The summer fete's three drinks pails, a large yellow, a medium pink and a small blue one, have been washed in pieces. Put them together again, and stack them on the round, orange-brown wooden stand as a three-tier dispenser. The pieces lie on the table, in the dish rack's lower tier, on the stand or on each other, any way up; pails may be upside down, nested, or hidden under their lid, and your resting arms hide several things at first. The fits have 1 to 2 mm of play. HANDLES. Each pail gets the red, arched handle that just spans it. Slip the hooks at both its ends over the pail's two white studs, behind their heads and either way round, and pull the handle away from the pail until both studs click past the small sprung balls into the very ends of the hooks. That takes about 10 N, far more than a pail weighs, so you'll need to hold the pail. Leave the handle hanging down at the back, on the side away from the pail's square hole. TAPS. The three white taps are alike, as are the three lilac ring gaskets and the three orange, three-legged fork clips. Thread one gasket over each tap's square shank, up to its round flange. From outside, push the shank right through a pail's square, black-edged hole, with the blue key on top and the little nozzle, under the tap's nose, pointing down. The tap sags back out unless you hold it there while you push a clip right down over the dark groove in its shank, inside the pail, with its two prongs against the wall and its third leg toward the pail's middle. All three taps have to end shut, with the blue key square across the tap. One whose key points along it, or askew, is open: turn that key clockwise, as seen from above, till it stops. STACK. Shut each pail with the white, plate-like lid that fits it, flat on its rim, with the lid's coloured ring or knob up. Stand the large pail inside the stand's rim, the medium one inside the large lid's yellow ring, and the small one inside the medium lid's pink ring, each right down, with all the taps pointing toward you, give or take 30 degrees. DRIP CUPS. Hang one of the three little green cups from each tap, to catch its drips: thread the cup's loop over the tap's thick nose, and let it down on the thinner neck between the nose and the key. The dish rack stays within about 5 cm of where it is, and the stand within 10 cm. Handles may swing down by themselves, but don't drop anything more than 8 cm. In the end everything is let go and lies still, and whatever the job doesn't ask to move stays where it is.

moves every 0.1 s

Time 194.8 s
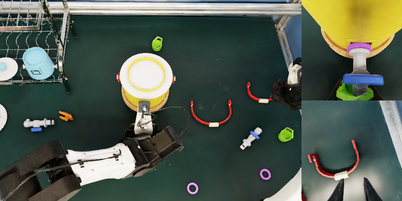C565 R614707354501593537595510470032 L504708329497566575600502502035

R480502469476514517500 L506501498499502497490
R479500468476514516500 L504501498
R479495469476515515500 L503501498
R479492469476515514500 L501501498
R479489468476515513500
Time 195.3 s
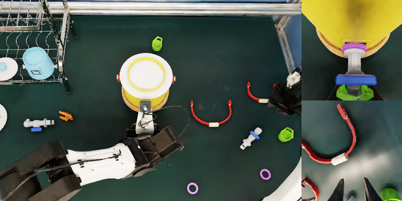C565 R609709345488599509585515449032 L505708329500566575600499501035

R478487467475515513500 L498501499
R477484467474514512500 L498501499
R478483468475513511500 L498501499
R480483472479510508500 L498501499
R481483474481508507500
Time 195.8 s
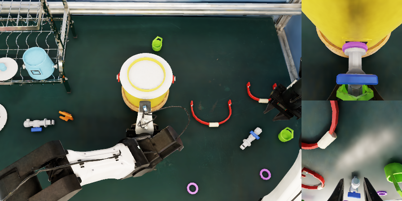C565 R605708337478597489575510434032 L505709329500566575600499501035

R483484477483507506500
R485485480485506505500
R486486482487505504500
R487488484489504503500
R488491487491503503500
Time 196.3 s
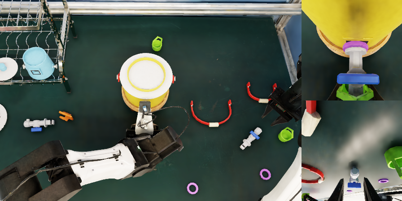C565 R602706332472594479570504429032 L505709329500567575600499501035

R489494488492502502500
R489496488492502502500
R490495489493501502500
R491495489493501502500
R492494489494500502500
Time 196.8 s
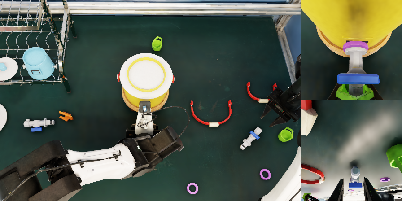C565 R601707332472593478568503427032 L505709329500567575600499501035

R492494489494500502500
R492493489494500502500
R492493489494500502500
R493493490494500502500
R495494492496500501500
R497496495
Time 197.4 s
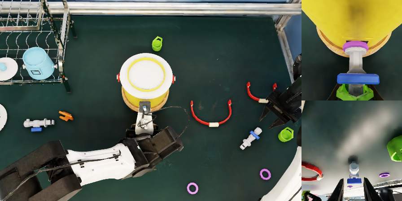C565 R599706329470591473568501427033 L505709329500567575600499501035

R499497499
R500498500
R501498501
R501498501
R501499502
R501499502
R501499501
R501499501
R501499501
R501499502
R501499501
R501499501 L500503501
R501499501 L501508501501501501490
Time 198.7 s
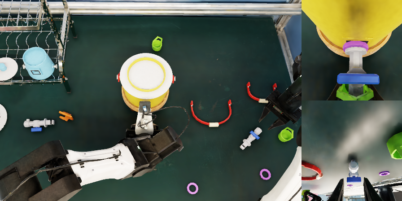C565 R599705329470591472568500427033 L505709329500567575600500501035

R501499501 L501507500
R501499501 L502506501
R501499501 L502505501501501500514
L502505501501501501511
L501506501500501501508
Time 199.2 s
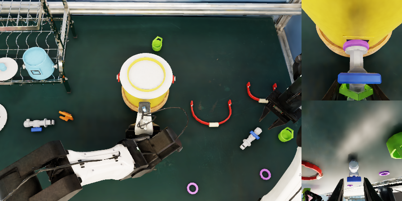C565 R599705329470591472568500427033 L505709329501566575600499500046

L501505501
L501505501
L500505500
L500498493
L500489487
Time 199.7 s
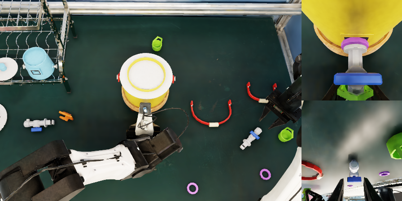C565 R599705329470591473568501427033 L505710328501566575600500499046

L498482479
L494476474
L486471475501498498470
L478470477501497498470
L470476484500496501485
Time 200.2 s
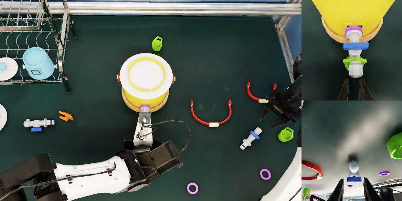C565 R599705329470591473568501427033 L503704319502566575600501497016

L466481491499496503500
L461486501497497507500
L455488507495498510500
L454489513494498511500
L454491513492499512500
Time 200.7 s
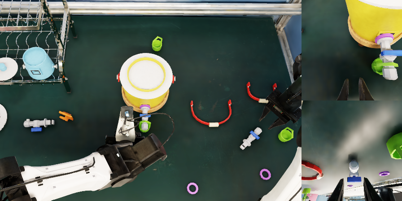C565 R599705329470591473568500427033 L489700321492568573599510501016

L456494511490502513500
L455496511488503514500
L467497505490503510500
L468497504489504510500
L466496503488504510500
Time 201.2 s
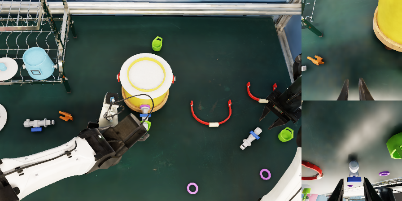C565 R599705329470591473568500427033 L474700326481573566597525500016

L459495507487503510500
L468494504490503507500
L470493502489504506500
L468492500488505506500
L460491502487504507500
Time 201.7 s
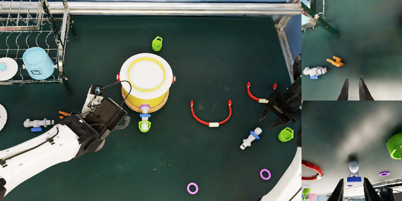C565 R599705329470591473568500427033 L461700329473578557593535495016

L469491501490503505500
L471491497489504504500
L470490496488505503500
L462488497486505503500
L471488497490504501500
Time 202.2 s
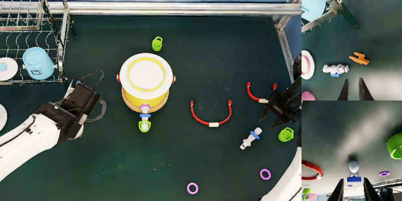C565 R599705329470591473568500427033 L442699330465583544589543489016

L474488494489505501500
L472488491488506500500
L464487490486505500500
L472487492490504499500
L476488489489506498500
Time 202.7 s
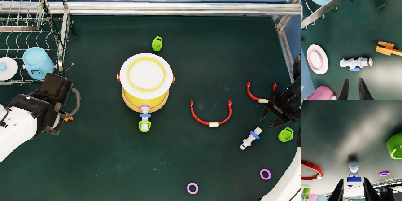C565 R599705329470591473568500427033 L429698327463587532587545480016

L474488485488507498500
L467487483487506497500
L475486486490504497500
L479486484490506496500
L478487480489507494500
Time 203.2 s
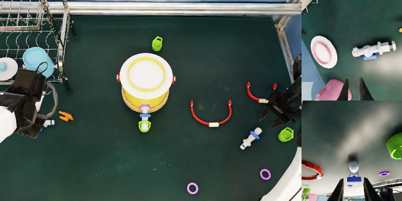C565 R599705329470591473568500427033 L416697322464591520586541471016

L470486475488506494500
L479486480491505494500
L484486478491507493500
L483486475491508491500
L477485469490507490500
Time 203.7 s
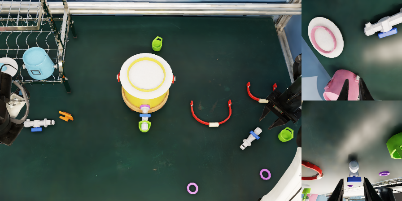C565 R599705329470591473568500427033 L404695313468594508587532463016

L484485476493506491500
L490485474493508490500
L491485470493508488500
L486484464493508487500
L492485472495507489500
